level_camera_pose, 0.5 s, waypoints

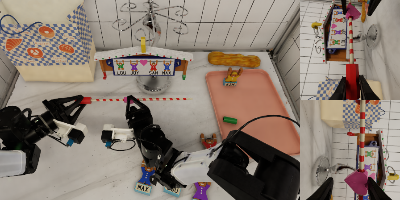R -50 565 360, -37 2 93, -4 -100 0, 56. L -205 554 363, 71 6 70, 4 99 -12, 20. Camera 714, 1 83 56, 100 -1 0
R487641340463502593496400500056 L449639341571506570504599488020

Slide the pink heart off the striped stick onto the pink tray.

R487641340463501593497400500058 L448640342571526565503591460000
